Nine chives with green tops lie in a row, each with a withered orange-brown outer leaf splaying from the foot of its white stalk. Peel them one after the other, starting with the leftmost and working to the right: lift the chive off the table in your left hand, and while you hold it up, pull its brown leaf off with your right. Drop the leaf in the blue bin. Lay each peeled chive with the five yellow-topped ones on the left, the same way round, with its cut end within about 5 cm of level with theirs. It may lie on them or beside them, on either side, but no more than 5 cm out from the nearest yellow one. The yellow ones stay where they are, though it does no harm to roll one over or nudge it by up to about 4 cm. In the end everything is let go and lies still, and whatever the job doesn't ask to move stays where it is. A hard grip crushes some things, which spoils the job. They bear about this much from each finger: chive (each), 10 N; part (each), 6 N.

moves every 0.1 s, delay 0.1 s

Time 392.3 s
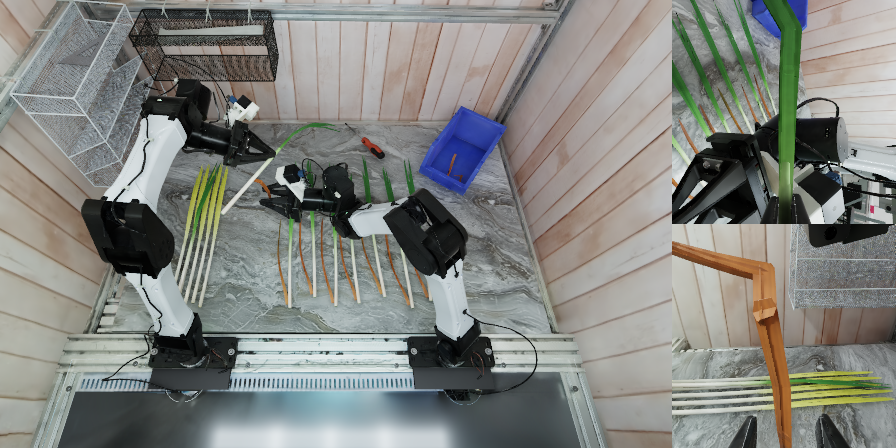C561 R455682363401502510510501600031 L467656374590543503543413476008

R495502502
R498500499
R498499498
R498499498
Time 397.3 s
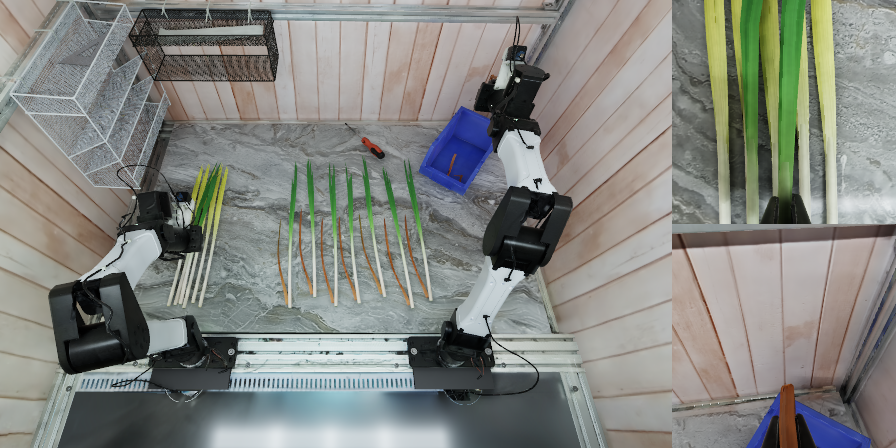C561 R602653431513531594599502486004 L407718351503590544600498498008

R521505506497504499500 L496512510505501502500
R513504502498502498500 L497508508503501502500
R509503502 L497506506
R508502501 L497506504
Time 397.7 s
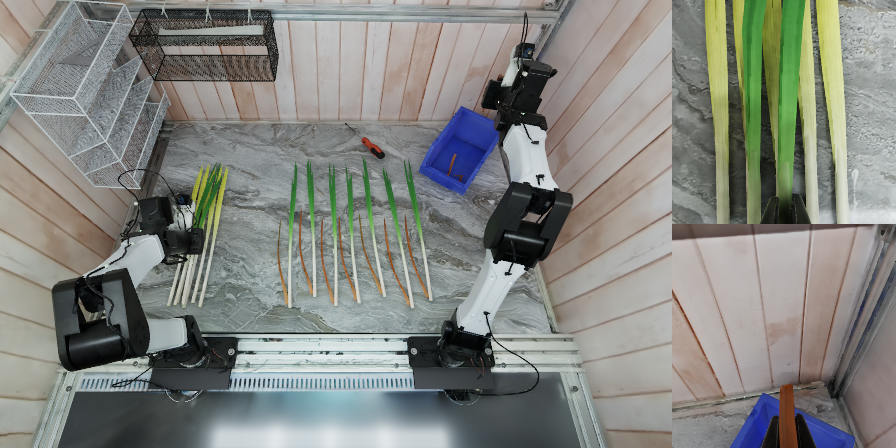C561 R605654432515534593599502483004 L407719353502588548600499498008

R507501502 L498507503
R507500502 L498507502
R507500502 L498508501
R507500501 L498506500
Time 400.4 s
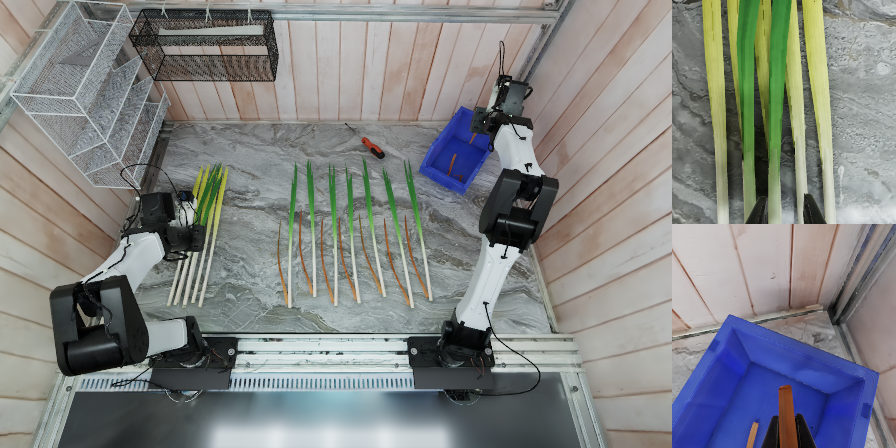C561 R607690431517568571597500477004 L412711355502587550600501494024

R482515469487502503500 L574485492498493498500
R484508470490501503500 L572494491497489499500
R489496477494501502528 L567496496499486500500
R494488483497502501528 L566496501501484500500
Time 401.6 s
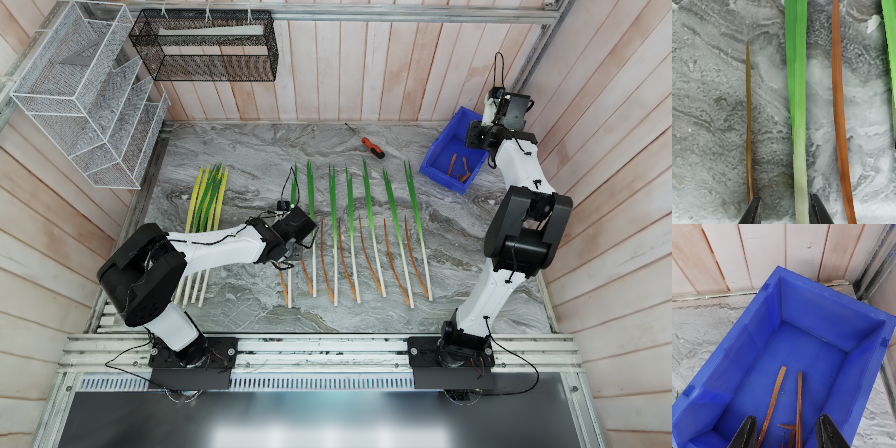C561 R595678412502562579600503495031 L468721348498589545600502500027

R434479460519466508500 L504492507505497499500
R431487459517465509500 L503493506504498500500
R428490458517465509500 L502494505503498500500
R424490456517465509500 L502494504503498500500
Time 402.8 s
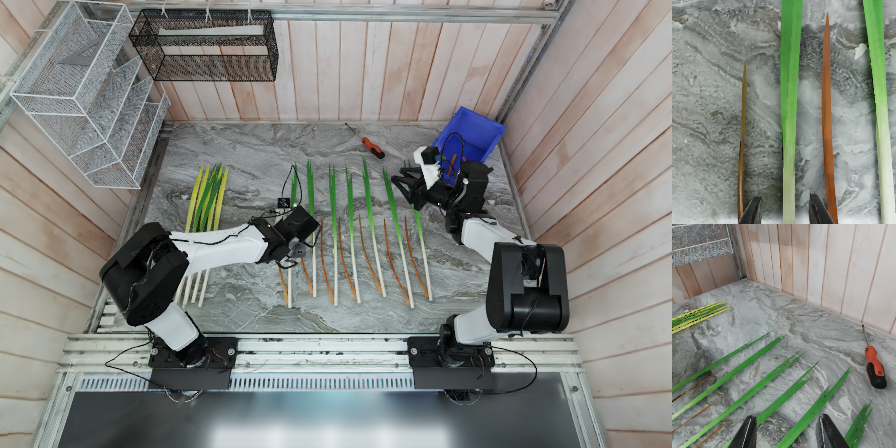C561 R533679375421517559560508579031 L470719351498587549600501503027

R445502454511473510500
R454504459508477508500
R469500469506483506500
R479500477504487504500
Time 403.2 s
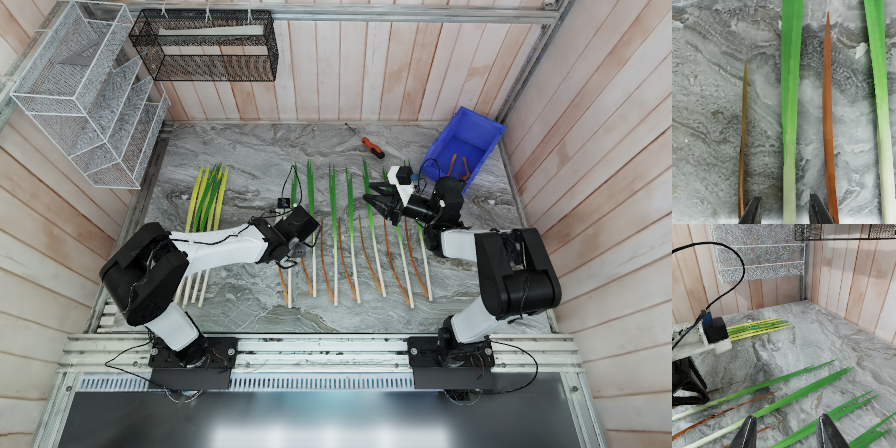C561 R517680364408505539539501592031 L470719350498587549600501503027

R489502484500492503500
R494506488497495501500
R497508490495496500500
R498510490494497500500
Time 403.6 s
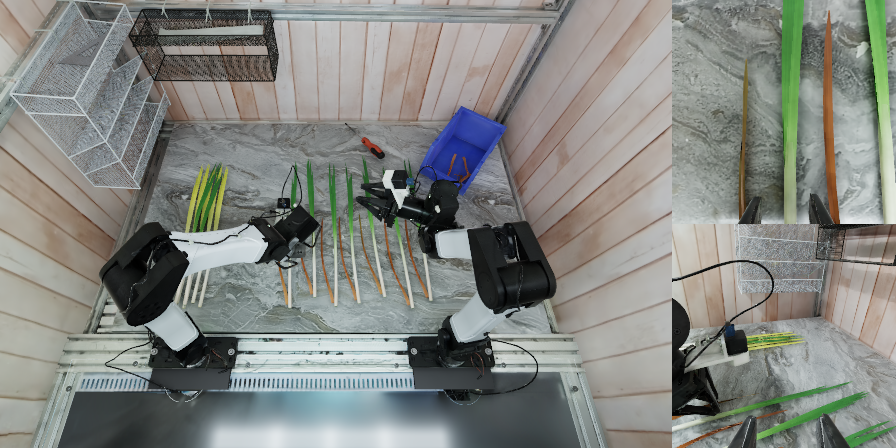C561 R515677363406500535535497594031 L469719350497587548600501503027

R498511491494497500500
R498512491493498499500
R498511493494498499500
R498508495495498499500
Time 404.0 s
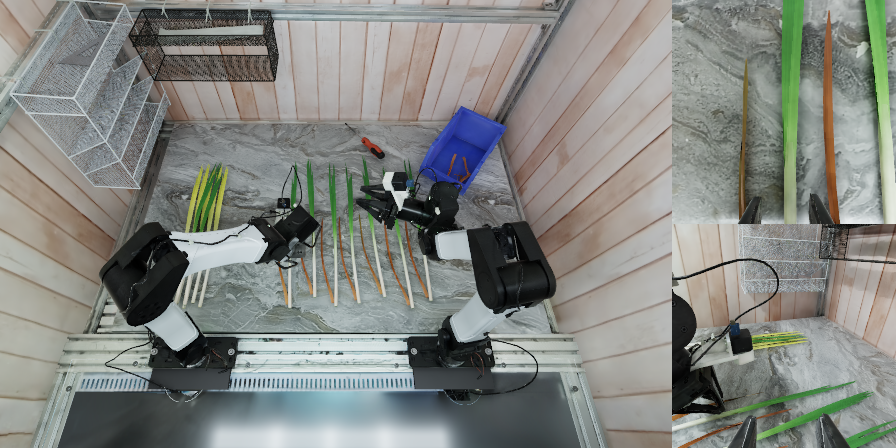C561 R514679361406501533533499594031 L469719350497587548600501503027

R499505497496499500500
R500504499
R500503499
hold
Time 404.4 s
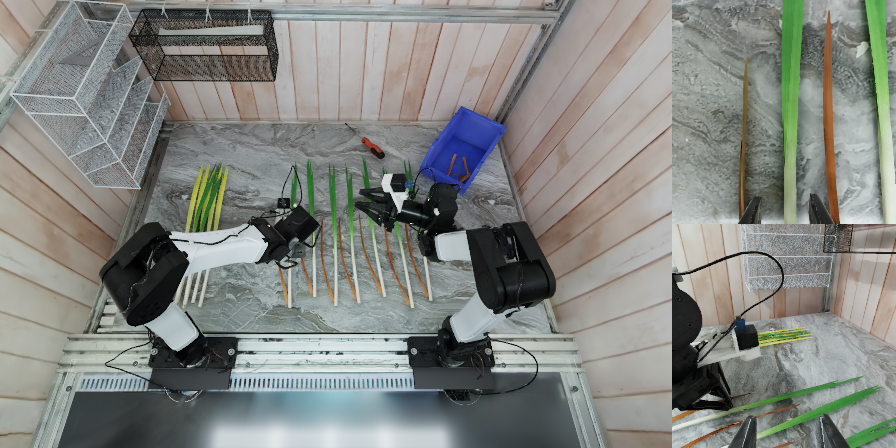C561 R514680361405502532532502595031 L469719350497587548600501503027

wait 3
L501505500
L501510501
L501517501
L501522500
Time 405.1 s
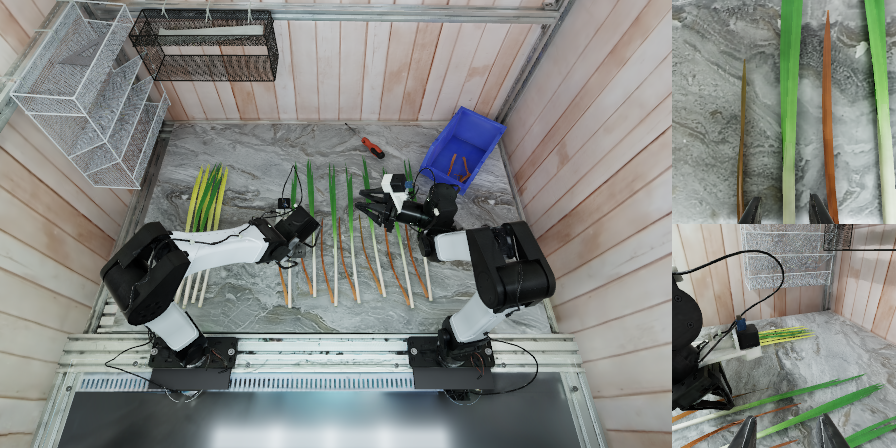C561 R514680360405502532532502595031 L470720351498587549600501503027

L499521499
L498518498
L498512499
L498508499
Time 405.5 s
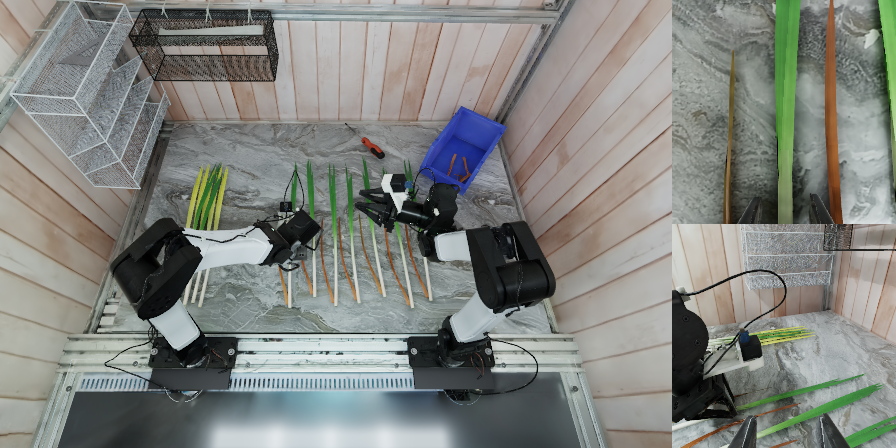C561 R514680360405502532532502595031 L470724351498587549600501503027

L497507498
L496507497
L496508496
L496508496
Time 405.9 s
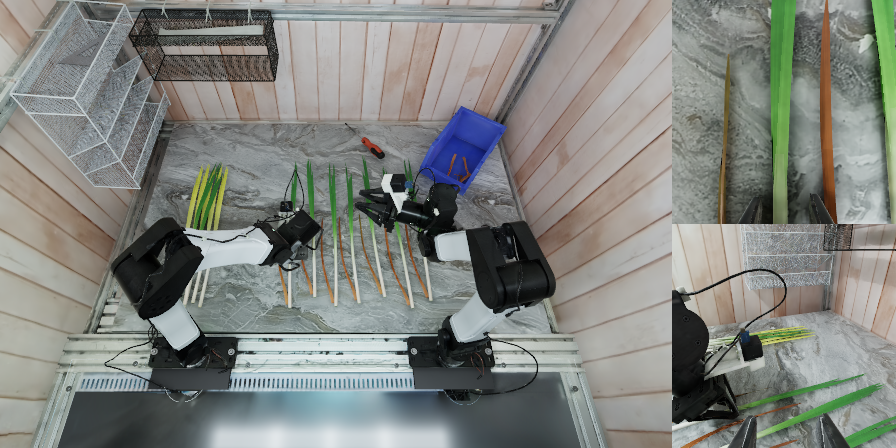C561 R514680360405502532532502595031 L471724351498587549600500503027

L496506497
L498504499
L498504498
L498504498
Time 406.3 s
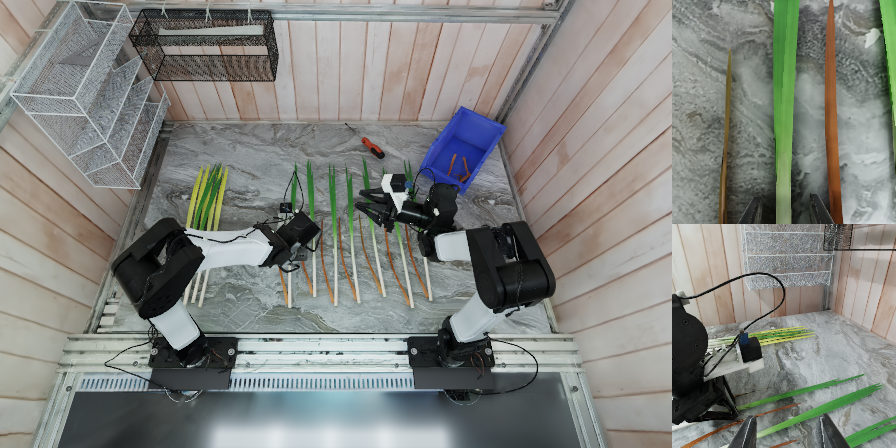C561 R514680360405502532532502595031 L470725351498587549600500503027

L498504498
L498504498
L498504498
L498503497
L498503497
L498503497
L498503497
L498503497498500501481
L498503497498500501481
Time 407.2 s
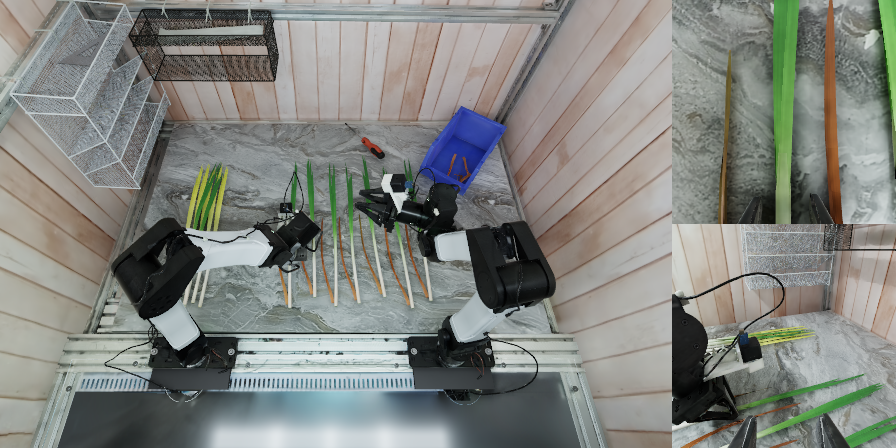C561 R514680360405502532532502595031 L470725351498587550600500503018

L499503497498500501490
L499503496
L499503496
L499503497
L499499497497501499500
L499494497497502498500
L501480496497503495500
L501466496496505492500
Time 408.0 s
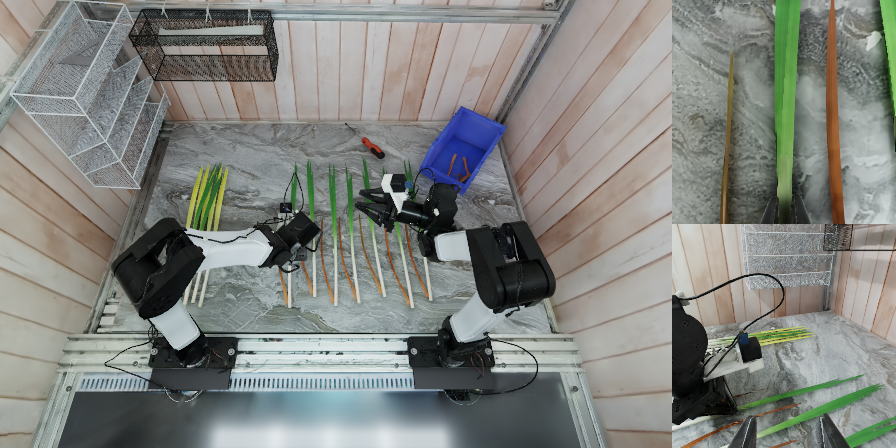C561 R514680360405502532532502595031 L470725351498587549600500503008

L502443497495507487500
L505424501497509483500
L510409508497511477500
L512404511497515473500
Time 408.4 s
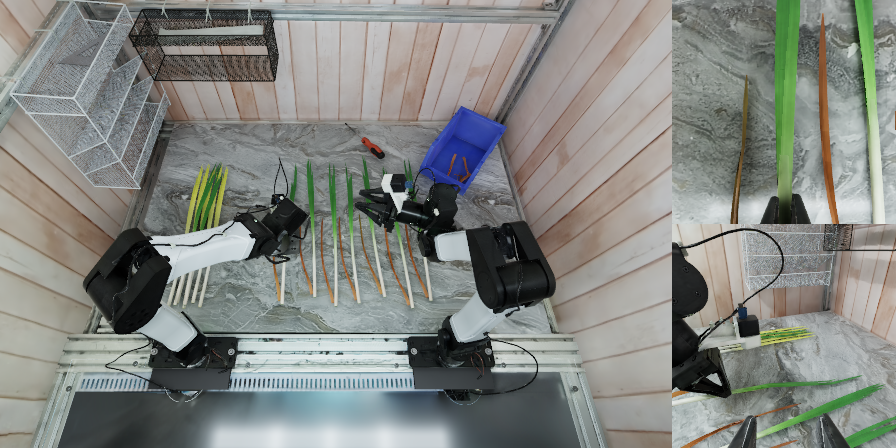C561 R514680360405502532532502595031 L469709351512589544599487499008

R496500500500499500500 L512410515494518469500
R492500501 L513417516493521467500
R480501501501496500500 L517422517493524464500
R471499502501494500500 L522426518493526461500
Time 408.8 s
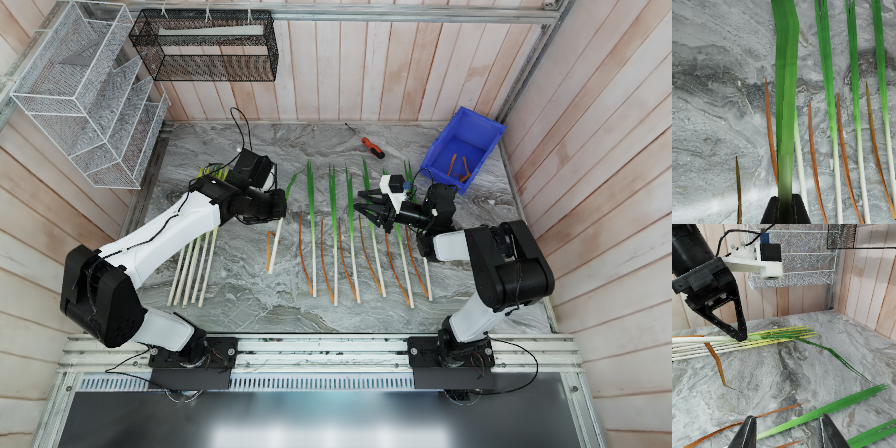C561 R512682359404503529529504596031 L469685361542583536590458492008

R458497506502492500500 L524430518493527460500
R450496508503491501500 L524429518494527459500
R450497509502491501500 L522431513497525462500
R454500508501492501500 L520433508498522465500
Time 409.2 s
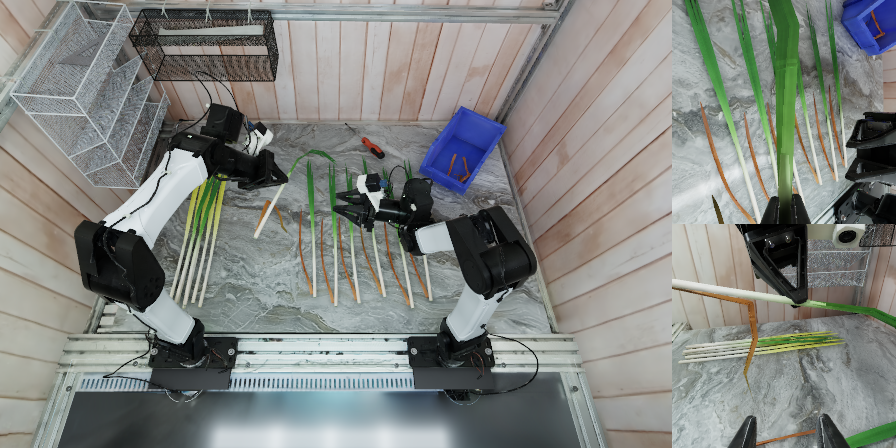C561 R496683359401503516516503599031 L473671373573566517568429484008

R468497508501495501500 L516444499500518472500
R478496508 L512452495501514478500
R489495507 L508463491502510484500
R495496507 L506468491503507488500
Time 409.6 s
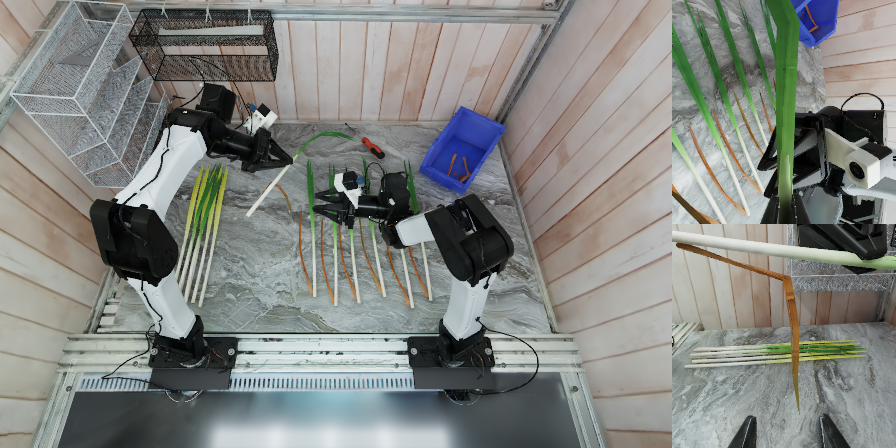C561 R487683360401502510510502599031 L476663375586551506551416481008

R497496507 L504472492504505491500
R498496507 L503474495505504493500
R498496507 L502474496505503493500
R498497507 L502475497505503494500
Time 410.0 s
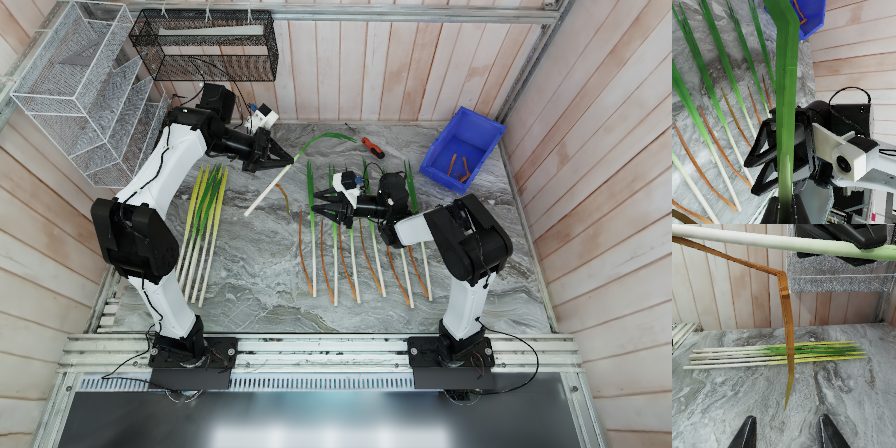C561 R487683360401502511511502599031 L477662374587549503548415481008

R498498505 L502478497505502495500
R499500503 L501484497504502496500
L501491497502501498500
L500493498
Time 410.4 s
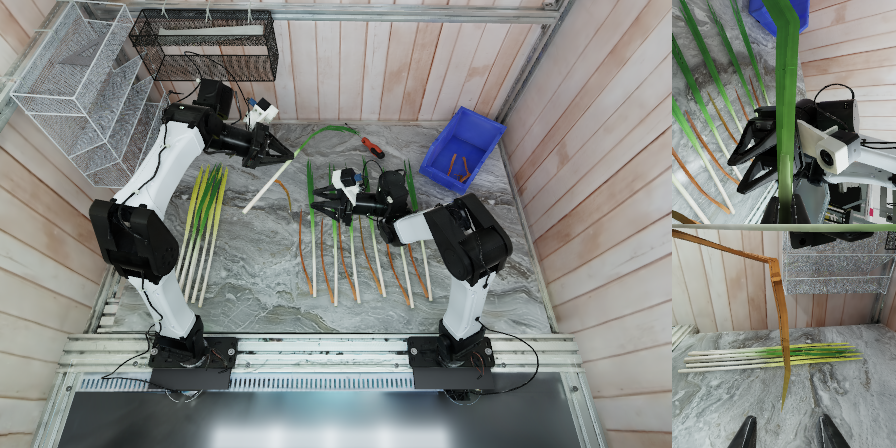C561 R487683362401502512512502599031 L477658374590544503544413478008

L500494498
L499495498
L499495498
L499496499
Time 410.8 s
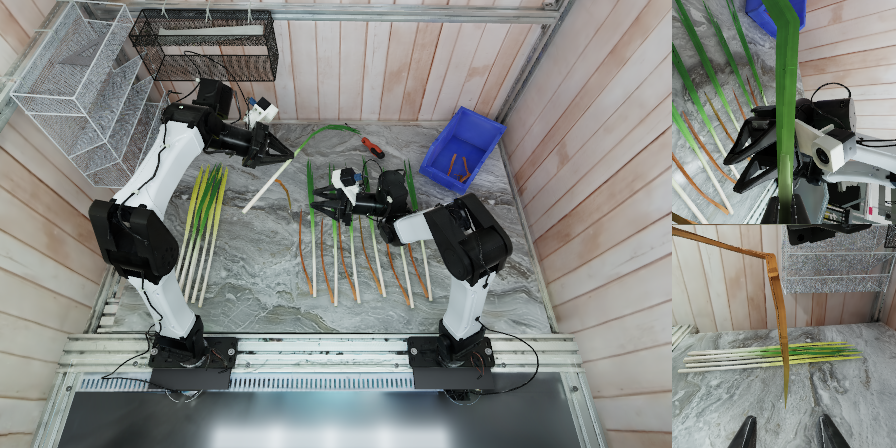C561 R487683362401502512512502599031 L477657374590544503544413477008

L500497499
hold
hold
hold
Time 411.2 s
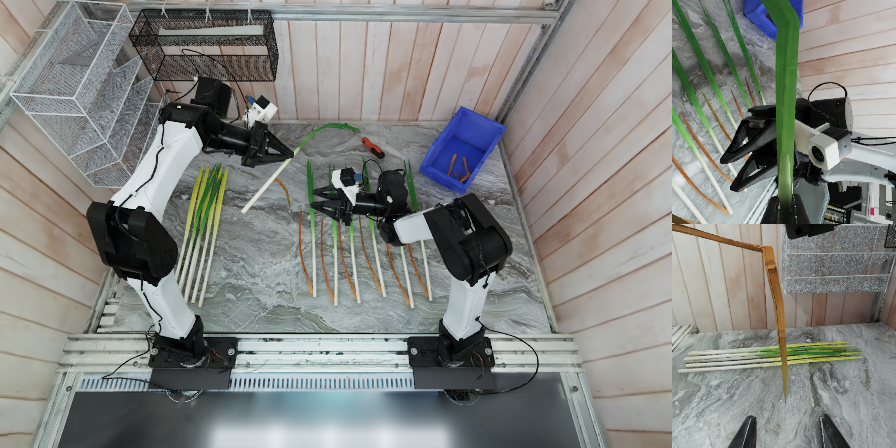C561 R487683362401502512512502599031 L477656373590544503543413476008

hold
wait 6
R493499500
R487499500
R469498502
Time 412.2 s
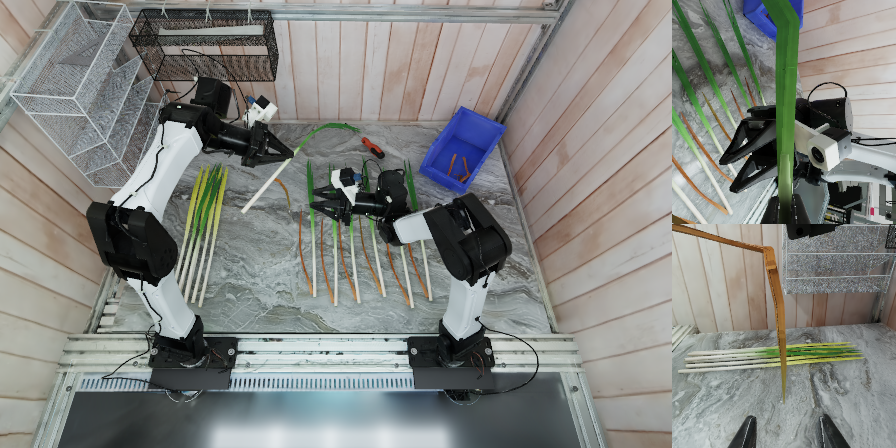C561 R485682361401501511511502599031 L477656373590544503543413477008

R457499504
R451500506
R454502507499503499500
R469503508498504498500
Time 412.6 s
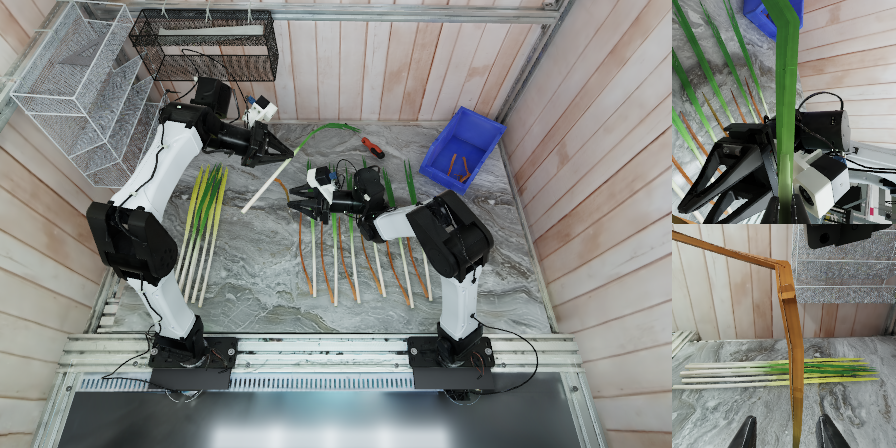C561 R469681361400500508508500600031 L477656373590544503543413477008

R480503509498504498500
R492503508499504498500
R498502507499503499500
R500503504
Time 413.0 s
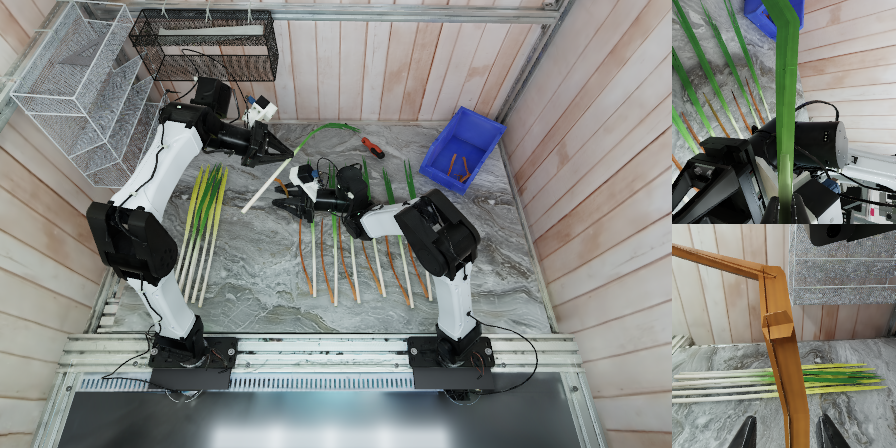C561 R464681363401502510510502599031 L477656374590544504544413477008

R501502503
R501501503
R501500502
R501500502
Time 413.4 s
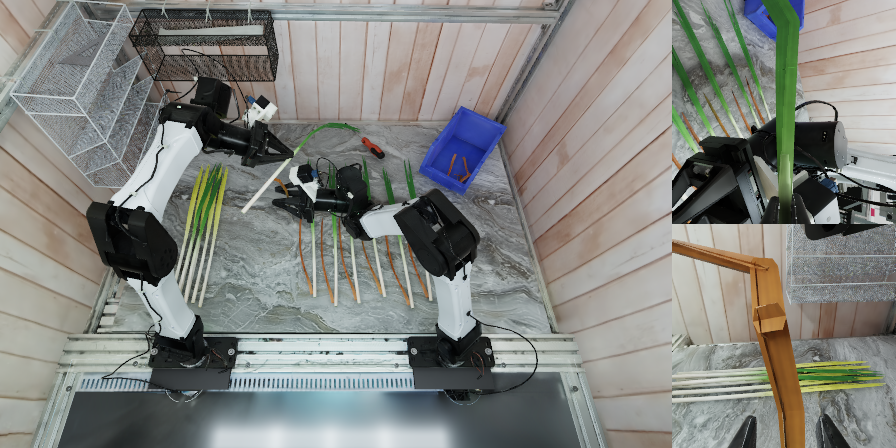C561 R464682363401502510511502599031 L477656374590544504544413477008

hold
hold
hold
R500500501501500500475
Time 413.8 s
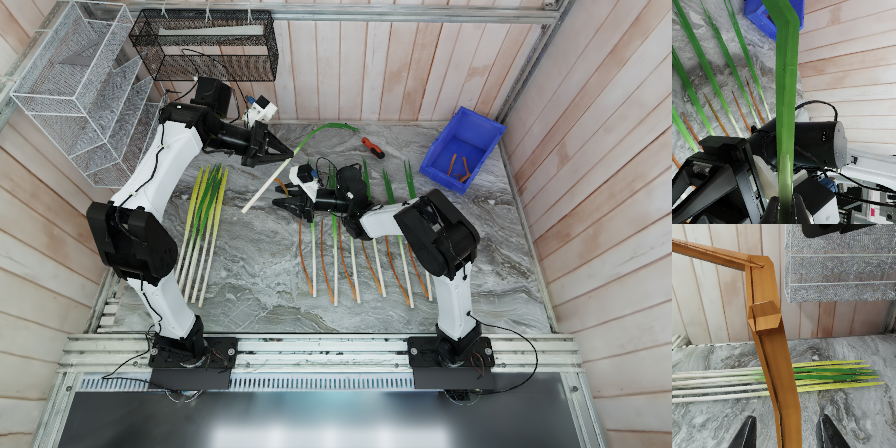C561 R464682363401502511511502599031 L477656374590544504544413477008

R500500501501500500475
R500500501500500500488
hold
hold
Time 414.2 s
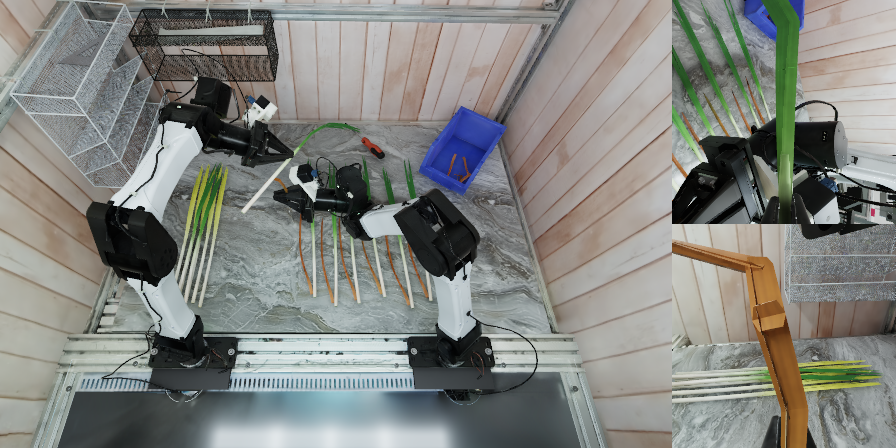C561 R464682363401502511511502599004 L477656374590544504544413477008

hold
R502500502500501500500
R503500503500503500500
R505498508500506500500
R508497512500509500500
R514495518500514500500 L497501498
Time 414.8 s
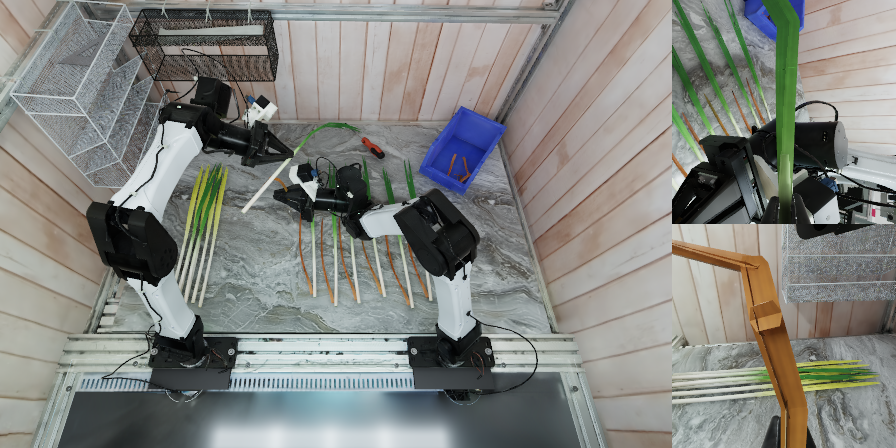C561 R464682365401502514514502599004 L477656374590544504544413476008

R520492523500518500500 L495501497
R529487529500524500500 L487501494500500501500
R535479532501528501500 L479501492500499503500
R541468532503531501500 L470503491502497508500
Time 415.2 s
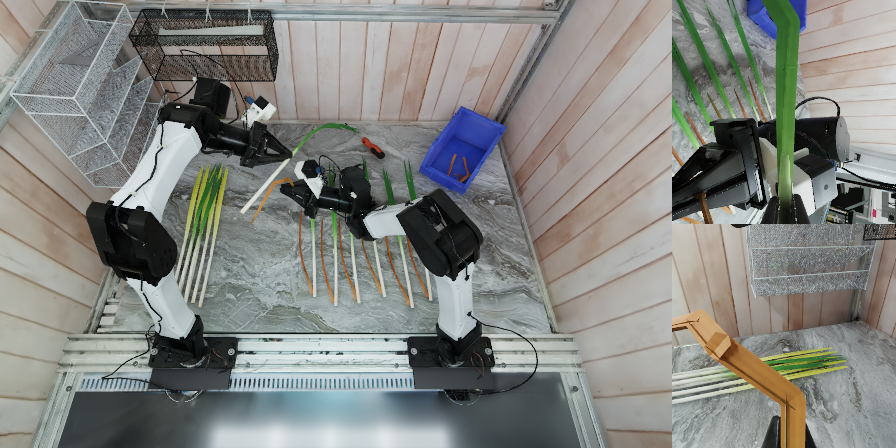C561 R470683373406505533533503594004 L475657374589545505545414477008

R547462532503534502500 L465506491504495513500
R559462534502535501500 L459510492505493519500
R568464536500535500500 L454514494505491523500
R576468537499532499500 L449518496506490527500
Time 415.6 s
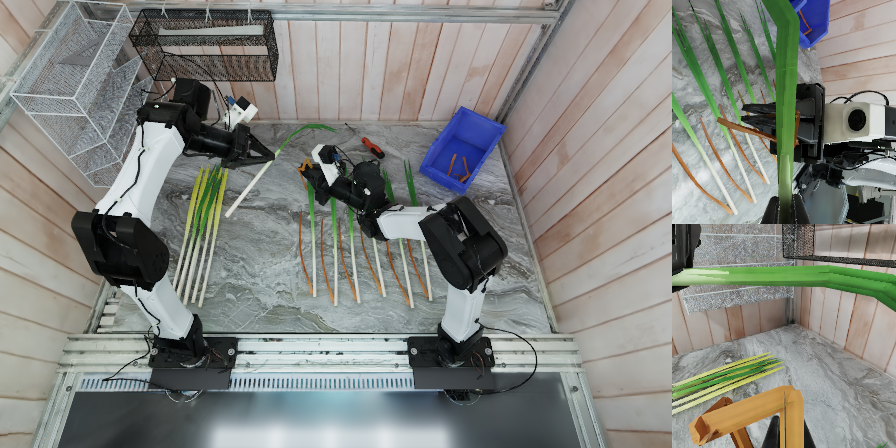C561 R484672383421504561561501579004 L463657373581557514558422476008

R579472535497529498500 L445521497506488531500
R580476531496526497500 L443523498506488533500
R578478528495523497500 L442522499506487534500
R576478527495521497500 L440523501506487534500
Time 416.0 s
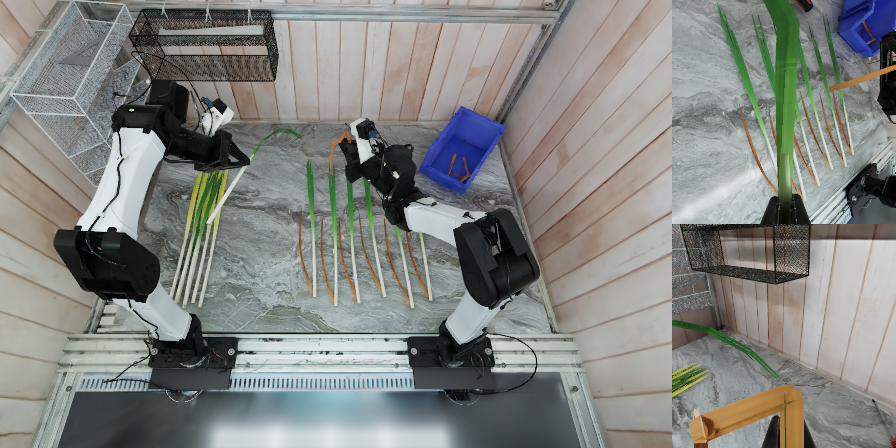C561 R511665395443508582582502557004 L448662372560575528580444479008

R575473527496520498500 L438524502507486534500
R574471527497519498500 L436525503508486534500
R574470525498518498500 L435524504509486534500
R574474524497518498500 L435528504510487533500
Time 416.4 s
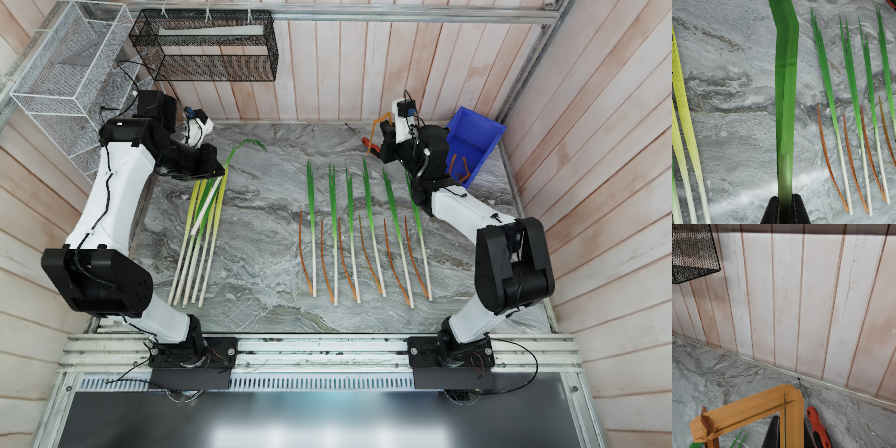C561 R536660406464515592593502536004 L431670370530587538595472489008

R574477524496517498500 L436533503510488531500
R573482525495517498500 L447544497508492523500
R573490528494517498500 L457550494507495516500
R572501529492516498500 L470553490507498510500
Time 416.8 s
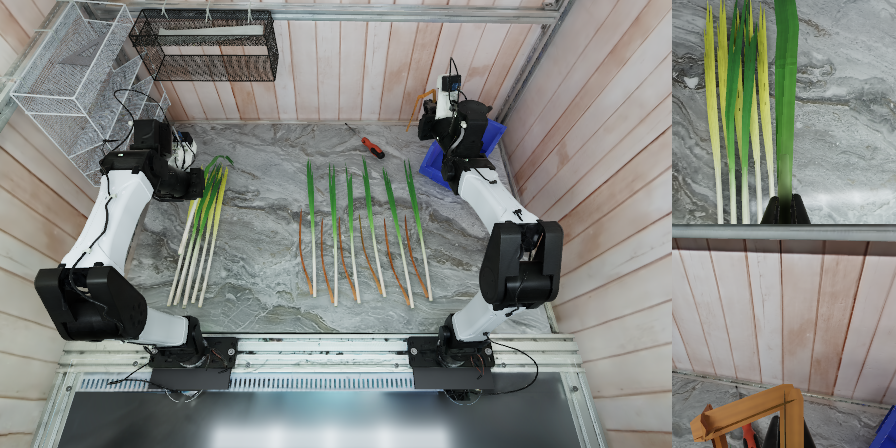C561 R563652416484518597599502516004 L416686365508590542600493497008

R573507529490516499500 L479552488507499507500
R570506527491516499500 L487548488508500505500
R567502525492515499500 L491545490508501505500
R557500521494513499500 L492539494508501504500
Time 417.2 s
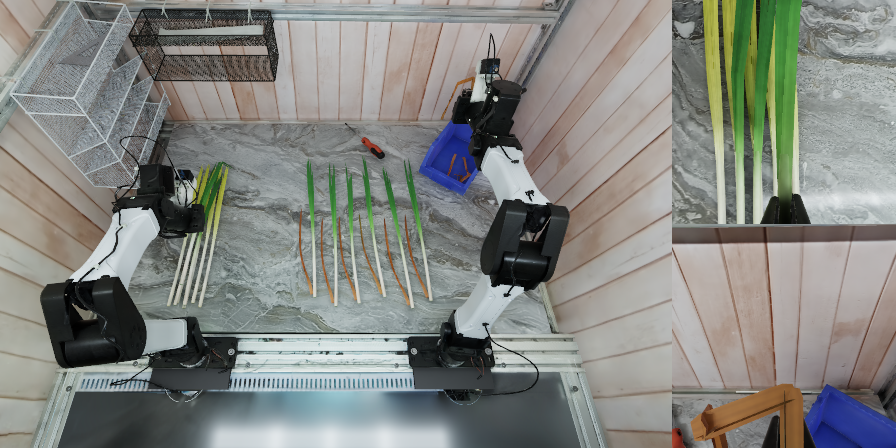C561 R588654426502527596600502497004 L413706355505591542600496498008

R551500519494511499500 L492535498508500504500
R540501514495509499500 L492527504508500504500
R532501511496508499500 L493522508507500504500
R522501506497505499500 L493513511507500503500
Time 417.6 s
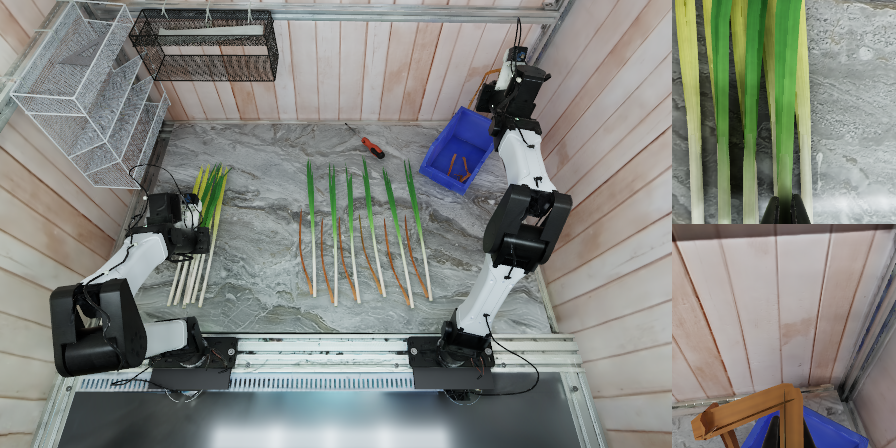C561 R603655432513533594599502485004 L412718351504590544600497497008

R514498504498504499500 L493510510505499503500
R508496502 L494507507503499502500
R504494501 L495505506
R502494500 L495504504
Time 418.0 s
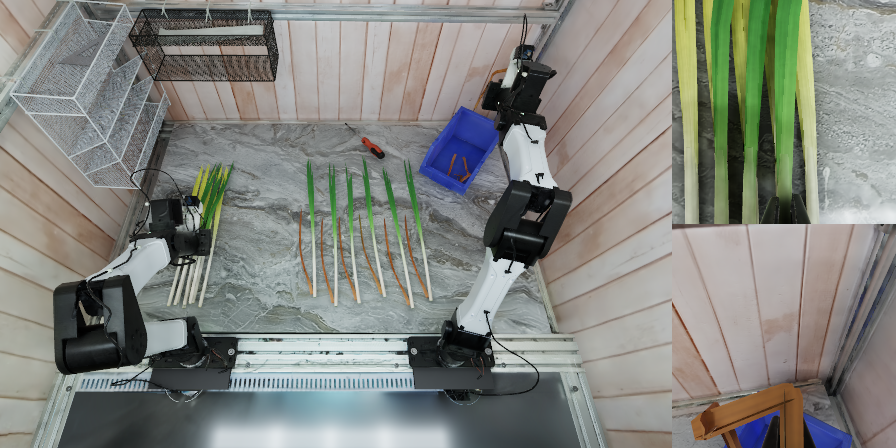C561 R607656433516536592598501482004 L412719352503587549600498497008

R502494500 L496505503
R501493500 L496505502
R501493500 L496506501
R501494500 L496505500
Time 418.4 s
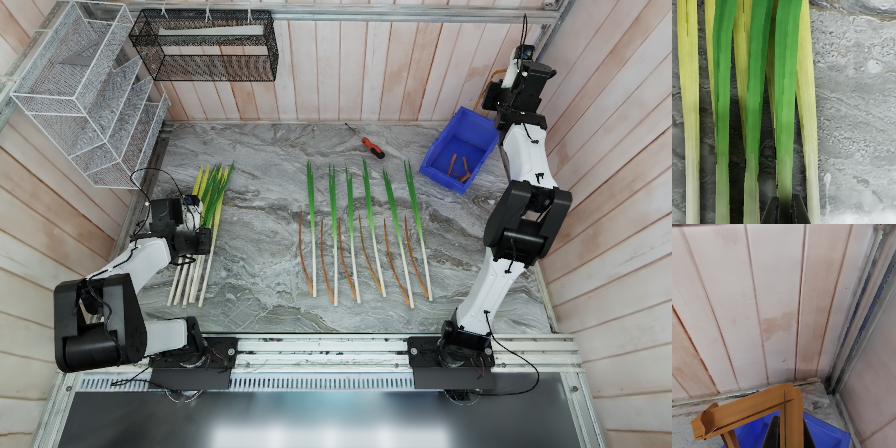C561 R607656432517536592598501482004 L412720353503587549600498497008

R501494500 L497502500
R501494500 L498501500
R501494500
R500495500
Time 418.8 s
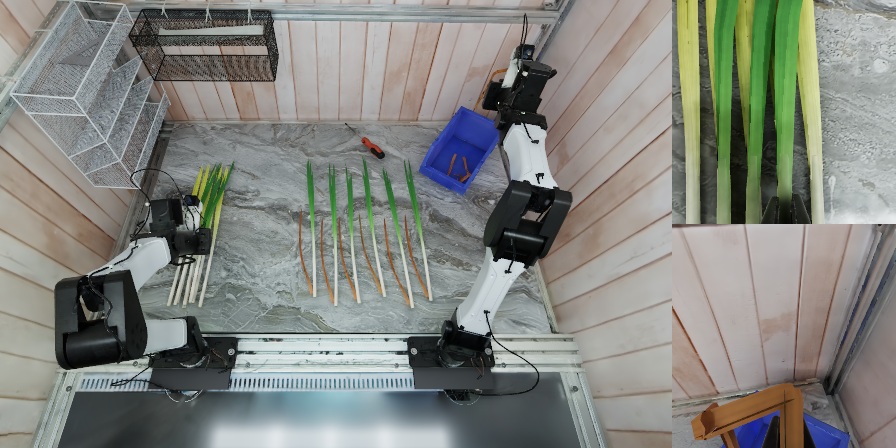C561 R607656432517536592598500482004 L411721353503587549600498497008

R500496500
R500496500
R500497500
R500497500
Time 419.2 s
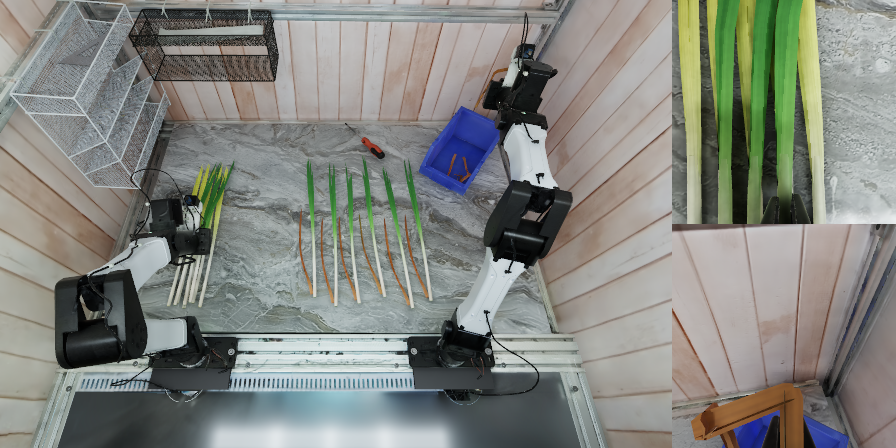C561 R607655433517535592598500482004 L411721353502587549600499497008

R500498500
hold
hold
R499508500497500501500 L500500500500500500514
R499516500494500501500 L500500500500500500514
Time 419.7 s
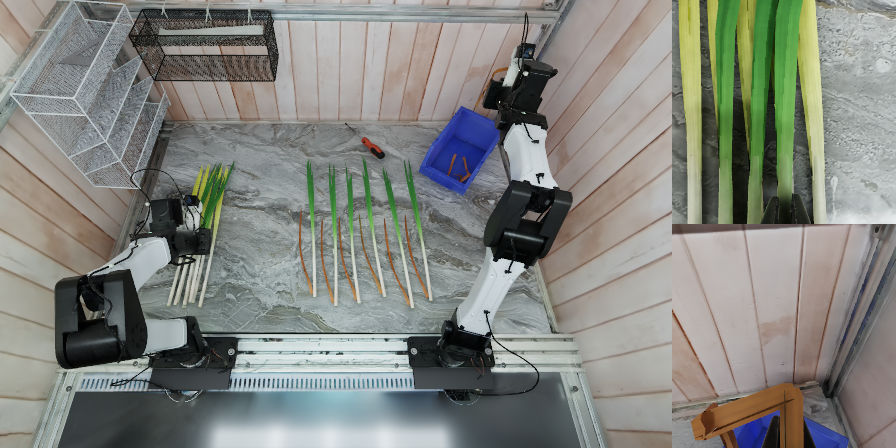C561 R607655433517534592598500482004 L411721353502587549600499497013

R498540501486502503500 L500500500500500500508
R497564502478503504500
R496589502471504506500 L501494500
R494605499466504507500 L501487500
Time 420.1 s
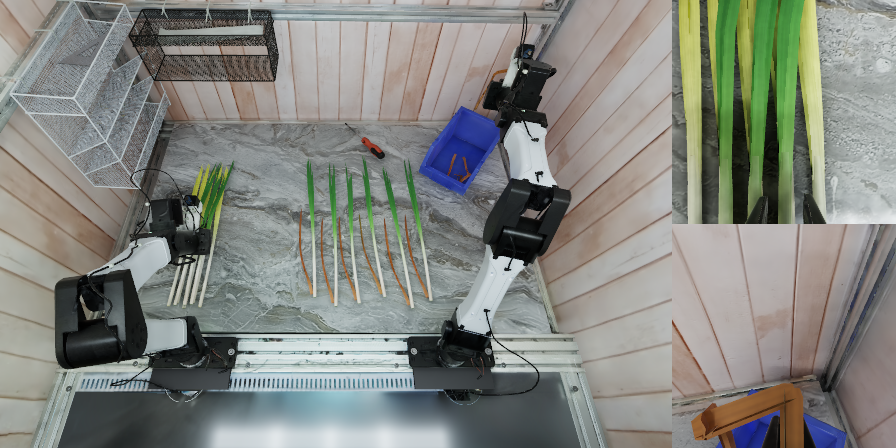C561 R609663434519543588598500479004 L411721353502587549600499497021

R488600491466504508500 L510471500
R484587485468504508500 L519454503
R479559475474503506500 L542452508502499500507
R477538469480502505500 L561463507501497500507
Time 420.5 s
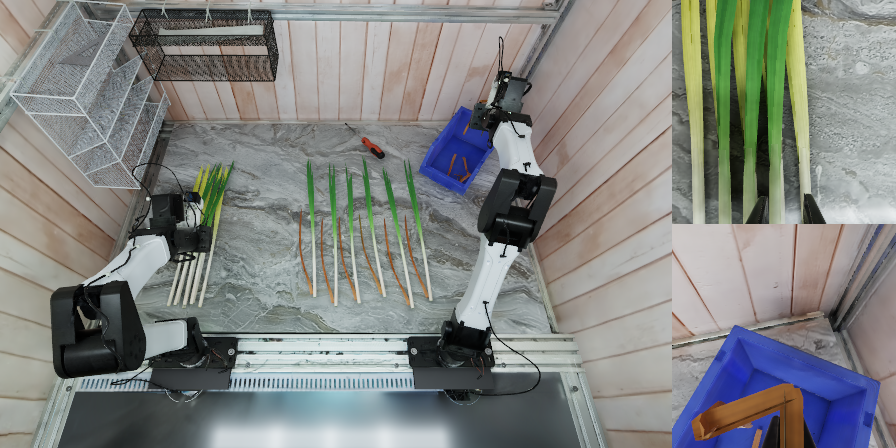C561 R606687433518567572597500476004 L416711355502587550600500495024

R479524470485502504500 L572482501498494499500
R482517471488501503500 L571492499497490499500
R488506478492501502528 L567495504498486500500
R492499483495501502528 L566494508500485500500
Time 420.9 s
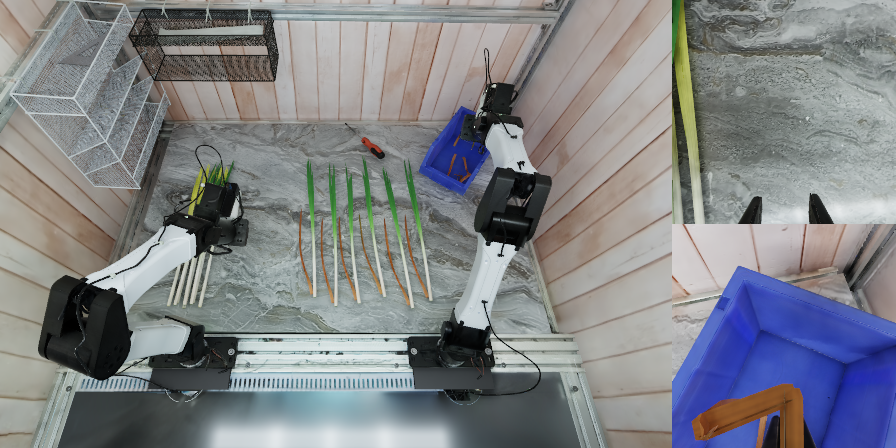C561 R602694428517574565597499476016 L444709354504589546599501490027

R492492484498500502515 L567494510502485500500
R491489483500498501500 L567495510503486499500
R487473477506492501500 L566500509503487499500
R484456475512487500500 L564505508503488500500
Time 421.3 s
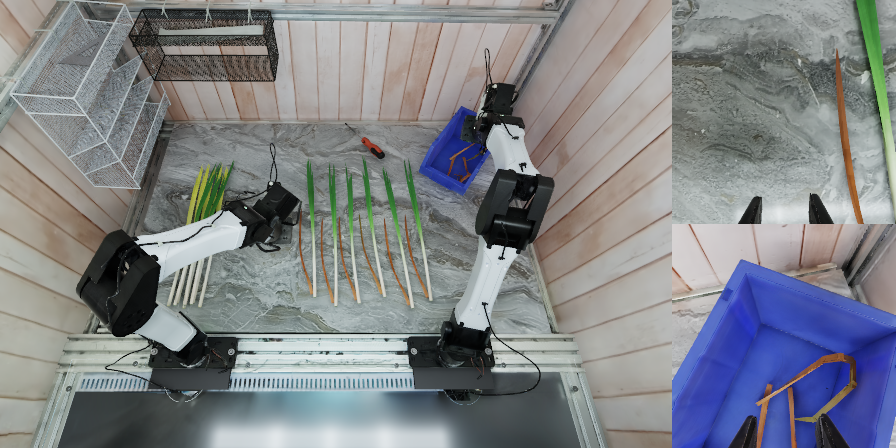C561 R601691425516573566597499477031 L469710356502589546600501495027

R473446468519479501500 L550514506503489500500
R463442464524473503500 L537521504502491500500
R450457458523468505500 L519518502502492501500
R438472457522465507500 L512511504503494500500
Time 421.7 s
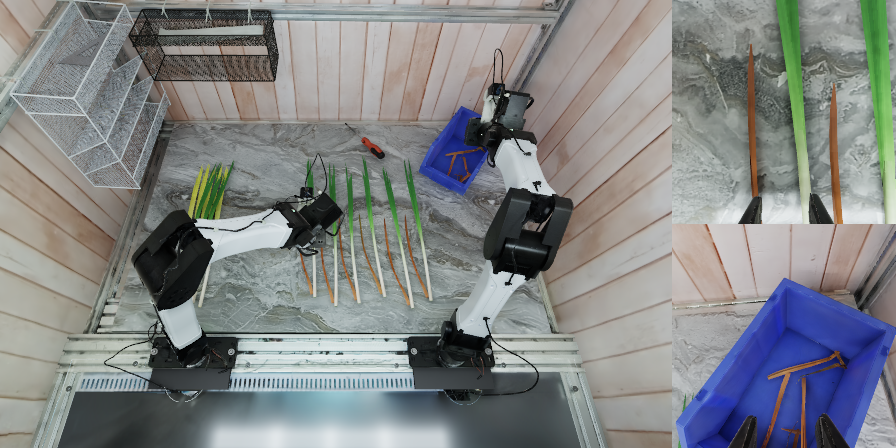C561 R593675412501559581600503497031 L484719355498589545600502500027

R429488455520463508500 L508500506504495499500
R426497453518462509500 L507494505504497499500
R424499452518462509500 L506493504504498499500
R421497450518462510500 L505494503503498500500
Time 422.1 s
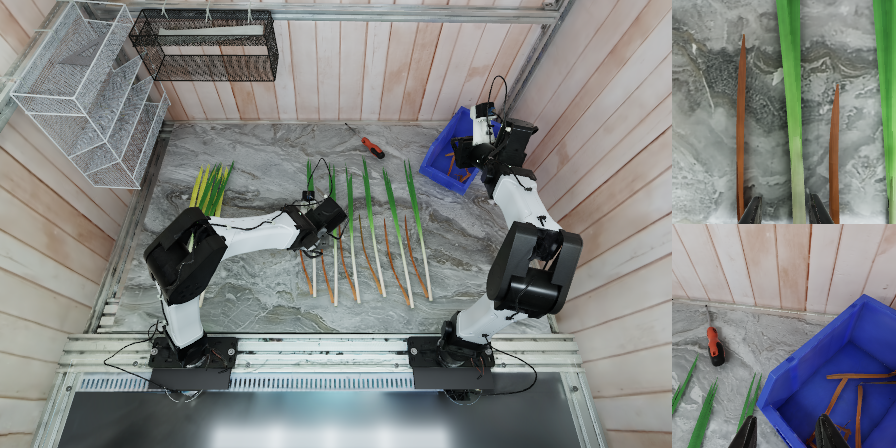C561 R575674398471543585595508529031 L484720356498589546600501503027

R419498447518461510500 L504494502502498500500
R420499445518462510500 L503495501
R423500444518463510500 L502496501
R426501443517464510500
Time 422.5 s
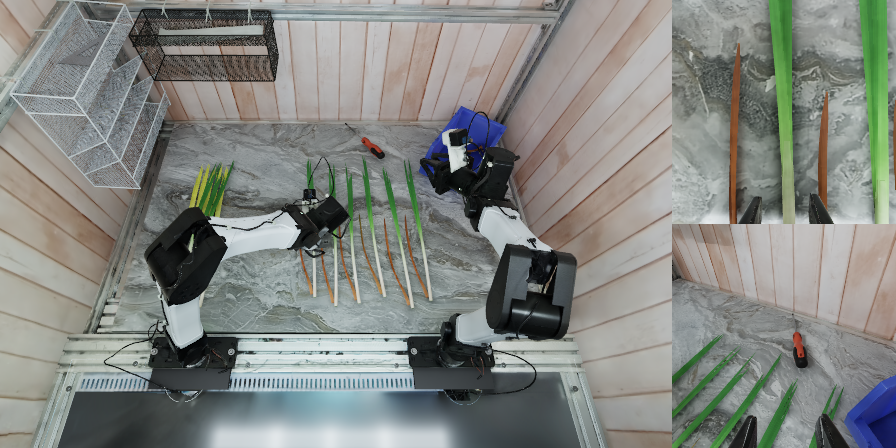C561 R552676384439525576579508561031 L486719357498588548600499504027

R436500449515468509500 L498500499
R446499454512472508500 L498501499
R461499465508479507500
R473504473504485505500
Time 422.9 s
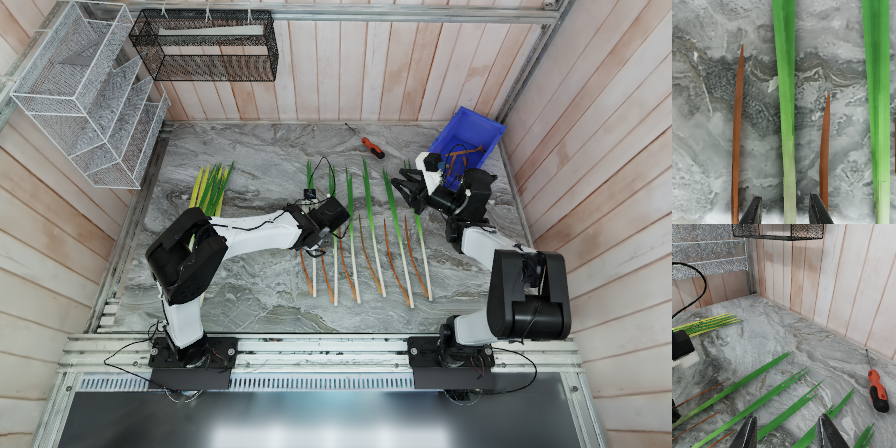C561 R535674372420509559559499581031 L485719357497588548600501505027

R484509482499490504500
R490512487496494502500
R493514490493495502500
R494517491492496501500
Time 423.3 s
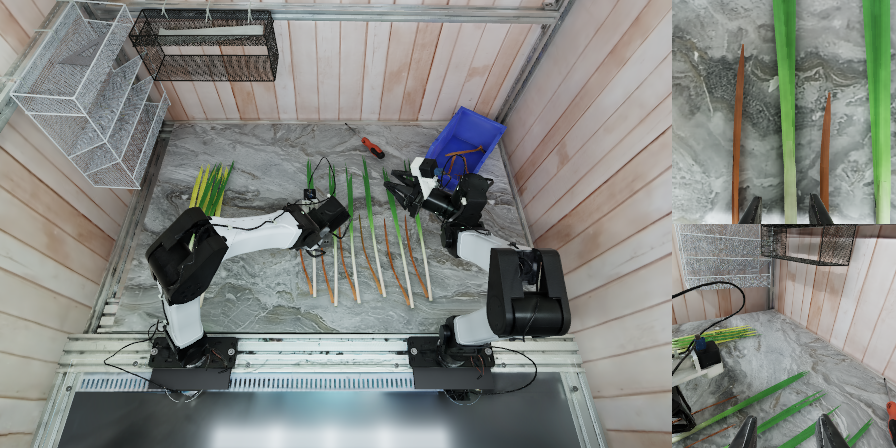C561 R532672370416503555554494584031 L485719357497588548600501505027

R494518491491496501500
R494519491490497501500
R495517493491497501500
R497513495493498501500
